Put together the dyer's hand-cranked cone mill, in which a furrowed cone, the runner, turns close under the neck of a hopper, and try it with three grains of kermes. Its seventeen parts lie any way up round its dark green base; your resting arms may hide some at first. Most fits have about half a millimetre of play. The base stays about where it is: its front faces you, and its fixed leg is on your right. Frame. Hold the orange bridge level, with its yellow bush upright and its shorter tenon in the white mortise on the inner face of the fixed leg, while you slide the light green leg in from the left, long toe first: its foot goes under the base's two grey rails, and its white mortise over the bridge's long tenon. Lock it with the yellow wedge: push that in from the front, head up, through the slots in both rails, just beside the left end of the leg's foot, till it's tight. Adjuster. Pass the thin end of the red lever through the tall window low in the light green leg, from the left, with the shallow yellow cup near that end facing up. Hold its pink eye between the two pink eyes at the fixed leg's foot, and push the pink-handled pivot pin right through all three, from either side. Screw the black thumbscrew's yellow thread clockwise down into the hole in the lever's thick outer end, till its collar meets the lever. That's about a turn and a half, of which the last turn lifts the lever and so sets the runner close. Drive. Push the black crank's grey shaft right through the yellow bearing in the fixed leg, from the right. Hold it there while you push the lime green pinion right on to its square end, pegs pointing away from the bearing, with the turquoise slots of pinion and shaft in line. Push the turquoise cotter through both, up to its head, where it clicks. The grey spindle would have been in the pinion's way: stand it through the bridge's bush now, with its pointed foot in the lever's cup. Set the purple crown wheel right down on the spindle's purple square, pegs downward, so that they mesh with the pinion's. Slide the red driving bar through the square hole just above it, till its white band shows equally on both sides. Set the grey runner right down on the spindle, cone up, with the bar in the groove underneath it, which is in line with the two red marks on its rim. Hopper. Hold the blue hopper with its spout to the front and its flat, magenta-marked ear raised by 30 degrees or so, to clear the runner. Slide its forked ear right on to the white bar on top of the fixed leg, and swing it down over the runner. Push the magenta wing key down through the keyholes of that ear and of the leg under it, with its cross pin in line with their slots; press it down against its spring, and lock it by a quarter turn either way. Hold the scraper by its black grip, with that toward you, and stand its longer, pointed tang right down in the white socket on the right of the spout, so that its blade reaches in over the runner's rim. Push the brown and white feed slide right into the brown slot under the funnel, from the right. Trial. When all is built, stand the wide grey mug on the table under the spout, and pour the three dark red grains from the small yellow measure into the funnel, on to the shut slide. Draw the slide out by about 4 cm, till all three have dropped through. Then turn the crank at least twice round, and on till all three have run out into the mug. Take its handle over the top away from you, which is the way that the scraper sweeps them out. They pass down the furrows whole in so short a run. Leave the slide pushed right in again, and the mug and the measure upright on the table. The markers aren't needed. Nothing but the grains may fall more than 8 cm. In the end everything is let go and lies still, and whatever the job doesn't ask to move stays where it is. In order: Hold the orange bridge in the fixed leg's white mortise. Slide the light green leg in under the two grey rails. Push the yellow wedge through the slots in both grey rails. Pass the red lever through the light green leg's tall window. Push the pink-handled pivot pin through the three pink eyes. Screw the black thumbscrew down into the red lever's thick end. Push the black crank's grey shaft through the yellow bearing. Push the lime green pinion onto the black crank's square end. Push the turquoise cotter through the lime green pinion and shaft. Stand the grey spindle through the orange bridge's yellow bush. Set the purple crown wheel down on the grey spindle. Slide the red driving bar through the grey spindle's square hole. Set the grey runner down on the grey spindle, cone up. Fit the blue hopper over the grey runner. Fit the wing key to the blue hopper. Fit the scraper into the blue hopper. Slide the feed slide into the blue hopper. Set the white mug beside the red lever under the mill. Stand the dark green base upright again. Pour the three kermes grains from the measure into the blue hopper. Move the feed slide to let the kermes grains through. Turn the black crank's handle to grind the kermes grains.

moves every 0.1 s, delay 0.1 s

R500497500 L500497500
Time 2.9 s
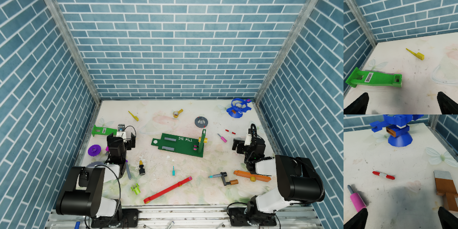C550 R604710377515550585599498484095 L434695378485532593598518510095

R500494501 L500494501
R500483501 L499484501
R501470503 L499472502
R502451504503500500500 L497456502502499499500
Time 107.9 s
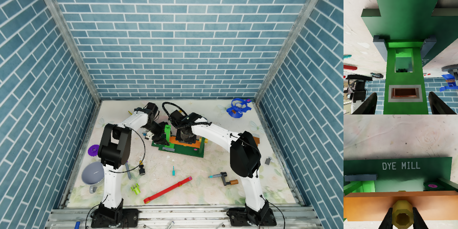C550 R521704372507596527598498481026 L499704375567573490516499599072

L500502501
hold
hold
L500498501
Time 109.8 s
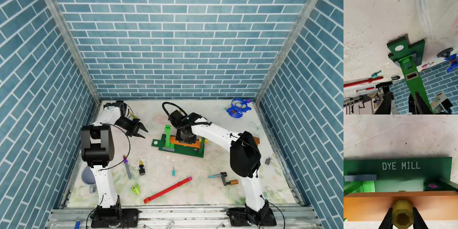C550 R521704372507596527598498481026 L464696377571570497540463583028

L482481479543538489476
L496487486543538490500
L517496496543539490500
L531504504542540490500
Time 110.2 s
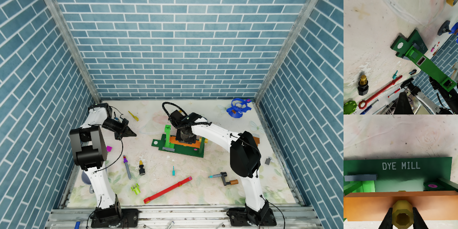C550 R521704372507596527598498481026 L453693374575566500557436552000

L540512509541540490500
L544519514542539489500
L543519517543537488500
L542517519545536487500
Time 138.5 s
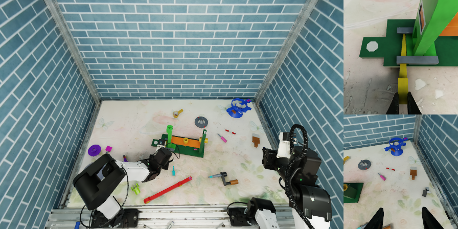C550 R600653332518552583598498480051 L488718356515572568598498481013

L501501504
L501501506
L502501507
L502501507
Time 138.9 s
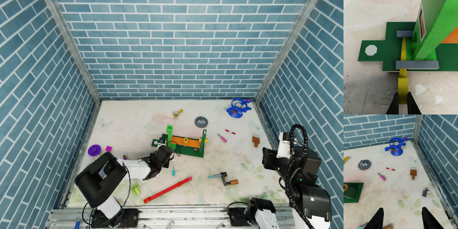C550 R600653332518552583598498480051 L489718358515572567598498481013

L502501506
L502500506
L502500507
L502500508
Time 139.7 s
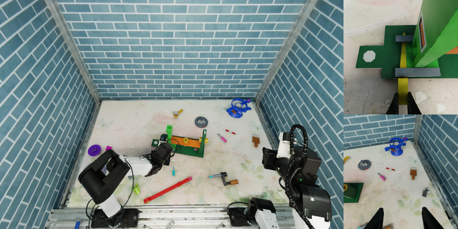C550 R600653332518552583598498480051 L489719361514573566598499480013

hold
L500500500500500500527
L500500500500500500527
L499501499500500500516
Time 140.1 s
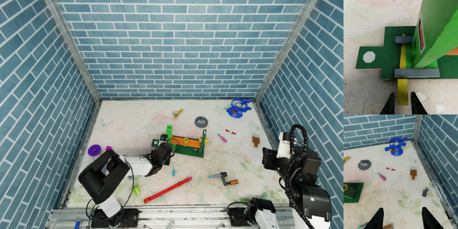C550 R600653332518552583598498480051 L490718361515573567598499480031

L498502498
L498502498
L498503498
L498503497
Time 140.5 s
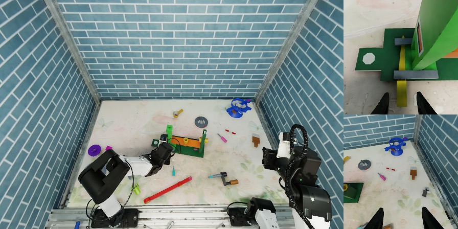C550 R600653332518552583598498480051 L490718361515572567598498480039

L498503497
L498503498
L498503498
L498502498
L498502498
L499502499
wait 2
R496503504498497499488 L500498497
R492505509496494499488 L501496494
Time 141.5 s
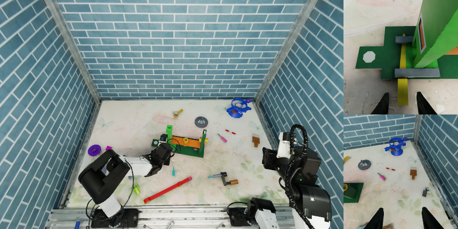C550 R600653332518552583598498481049 L489719361515573567598498480039

R482510519493485497493 L499487489
R474512526492478495500 L496478485
R461514532491469492500 L485463485502498498500
R449516534492462491500 L475456486502496498500
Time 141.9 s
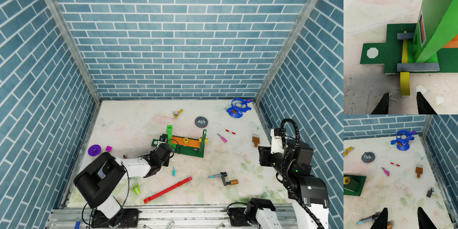C550 R597657336511559580599495490040 L488717359514574566598499480039

R440517531493457490500 L458452486502493499500
R436517528495455491500 L446452486501491499500
R432518521496454491500 L437455482500490500500
R428519516497453492500 L436457478499492501500
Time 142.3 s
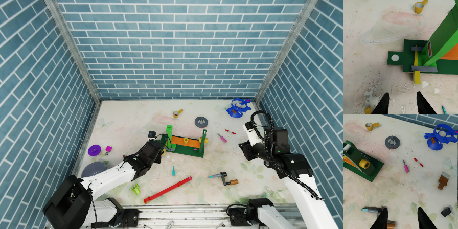C550 R578667348483572568593488535040 L476697356513568572599494488039

R425522508498452493500 L439457475499493502500
R425524501498453495500 L442454474500494502500
R425527493499453496500 L447449472501494502500
R426529487498453497500 L449446469503494502500
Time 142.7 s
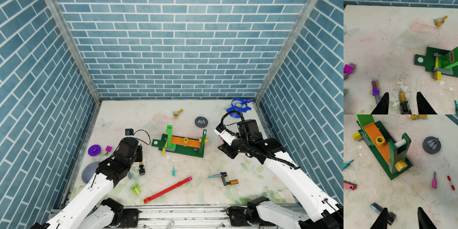C550 R555679352463580548565486574040 L454683350503566575600493501039

R428531478498453498500 L452447463504494503500
R430533472497454498500 L454449459504494504500
R434534464497455499500 L462453459505495505500
R437535459497455500500 L469456461506496506500
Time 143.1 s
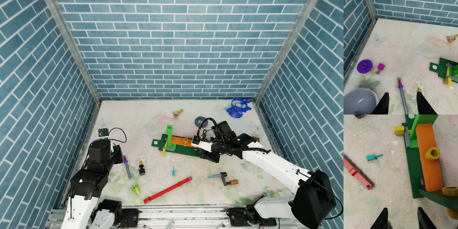C550 R533692346452585523525488596040 L435664340491559580599494516039

R445536452496457501500 L484470471504499506500
R451537448495458502500 L493477479503502505500
R460533447494462502500 L503484490503505503500
R468530448494465502500 L504487496503504502500
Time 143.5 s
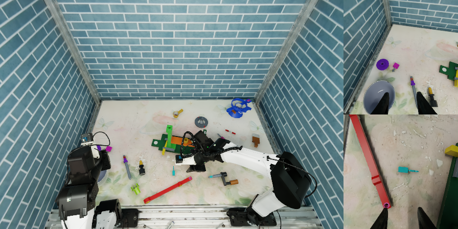C550 R515706333450587498483492598040 L427657331482556581597498523039

R480521459495474502500 L506487499504504502500
R488512469495481502500 L505486500505503501500
R496504480496488502500 L503485500505503501500
R500501484495492501500 L502485500505502501500
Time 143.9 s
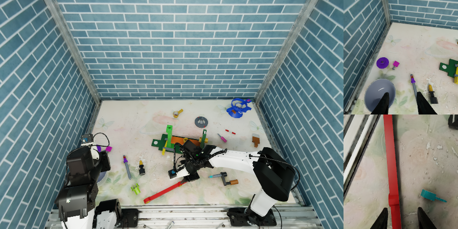C550 R508713323452587485460494592040 L428657330483557580598499521039

R501500486495494501500 L503486500505502501500
R502501486494495500500 L502491501504501501500
R502501486494496500500 L500495501
R503501486494496499500 L500497502
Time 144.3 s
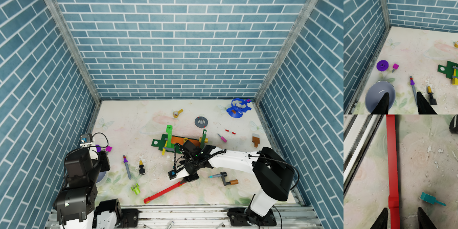C550 R507713323451586485458492590040 L428654330484554582598499520039

R503502487494497499500 L499498502
R504502490495498498500 L499498502
R504502493497499498500 L498498501
R503501497 L498498501
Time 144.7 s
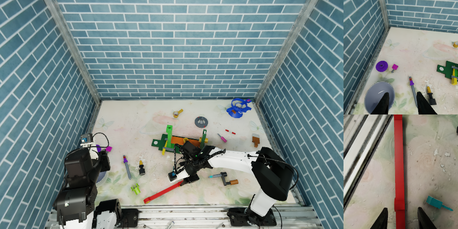C550 R507713321451585480456495590040 L429654330485554583598499519039

R502500499
hold
hold
hold
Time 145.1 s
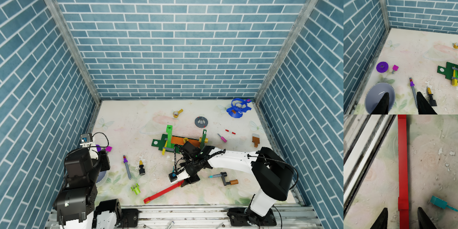C550 R508714319453585478455498589040 L428653330484553583598499519039

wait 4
R498502501
R496504500
R492510499501500501500
R488516498
R486522497
R486524496500502501500
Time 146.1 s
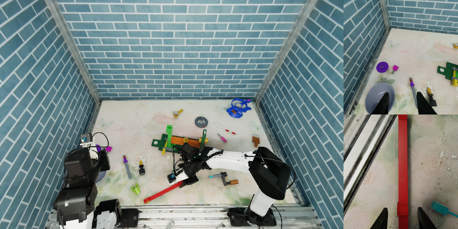C550 R506715319452585478454497589040 L428653330484553583598499520039

R489521497
R492519498
R496515499
R499513499
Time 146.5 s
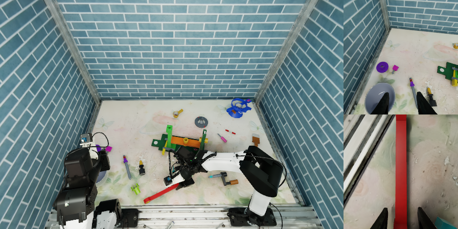C550 R502720318451584478453496588040 L428653330484553583598499520039

R502511498
R503509498
R504509498
R504509498
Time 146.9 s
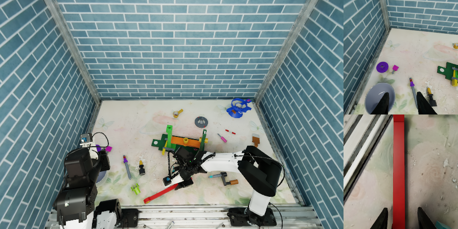C550 R501721318450584478454495589040 L428653330484553583598499520039

R504509498
R504508499
R503506500
R501503502
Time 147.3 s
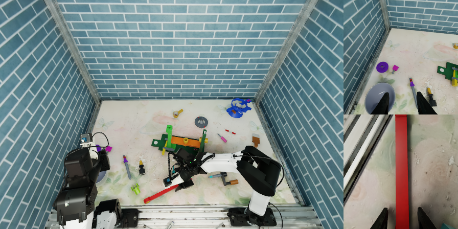C550 R501723317451584478455497589040 L428653330484553583598499520039

hold
hold
hold
hold
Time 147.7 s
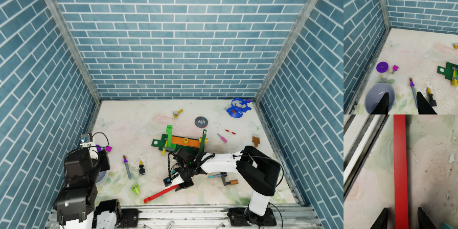C550 R502723317451585479455497589040 L428653330484553583598499520039

R500500500500499500460
R500499500500499500460
R500499500500499500482
R501499499500499500484
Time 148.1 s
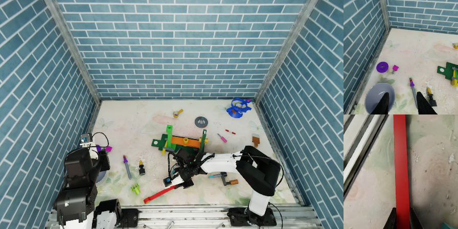C550 R502723317451585479456496589017 L428653330484553583598499520039

R500499499500500500484
R500499499500500500484
R501499500
R501499500
R500499499
hold
R501494500
R501488499
R500478499
R500467500500501501490
R493458503500505504490
R485451507500509508490
R475453510496519512490
